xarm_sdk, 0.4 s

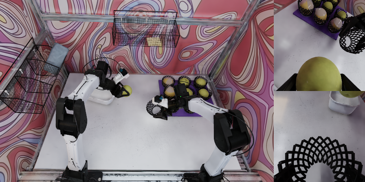R 354 -73 117, 14 77 -62, 99 -7 13, 89. L 437 111 180, 16 -75 -65, -86 -43 29, 72. Camera -121 54 886, 62 -2 -78, 1 -100 3
right.set_servo_cartesian([354.4, -73.5, 116.7, 168.2, -50.7, 95.0])
right.set_gripper_position(792)
left.set_servo_cartesian([436.6, 110.6, 180.4, 156.2, -45.0, -46.2])
left.set_gripper_position(640)

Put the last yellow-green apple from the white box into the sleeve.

right.set_servo_cartesian([371.5, -95.5, 148.4, 174.3, -64.3, 85.1])
right.set_gripper_position(697)
left.set_servo_cartesian([410.5, 35.3, 224.5, 160.7, -63.8, -68.1])
left.set_gripper_position(622)
